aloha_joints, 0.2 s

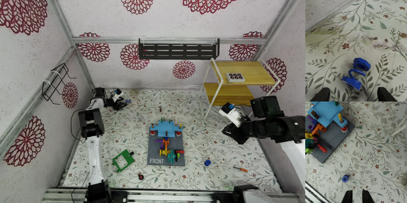R joints 6 65 81 -79 -17 -28, 227 -229 285, 41 32 -86, 62 -78 0, 16. L joints 14 158 127 -30 55 55, 607 311 20, 47 -73 -49, -84 -54 -1, 58. Camera -74 76 833, 65 2 -76, 2 -100 -1
[0.242, 2.752, 2.224, -0.529, 0.957, 0.964, 0.63, 0.105, 1.131, 1.406, -1.385, -0.300, -0.494, 0.17]

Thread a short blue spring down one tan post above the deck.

[0.226, 2.762, 2.235, -0.492, 0.928, 0.925, 0.63, 0.105, 1.131, 1.406, -1.385, -0.300, -0.494, 0.16]
